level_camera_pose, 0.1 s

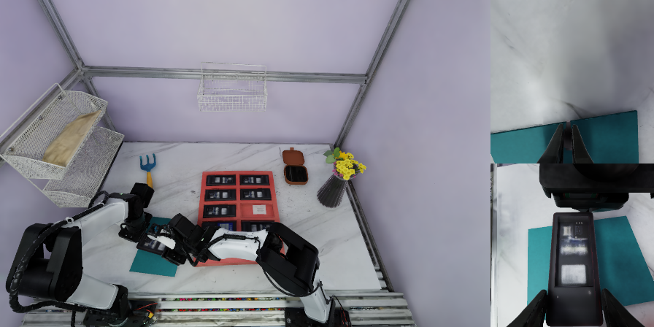R -235 792 294, -68 71 17, 25 0 97, 55. L -367 822 354, -24 97 6, 26 1 97, 9. Camera 862, 3 76 65, 100 -3 0
R441698324432571517525500597055 L408705339476597506526501597009

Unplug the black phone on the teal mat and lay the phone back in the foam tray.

R448695326433573515522500597040 L414707343475597506525501597000
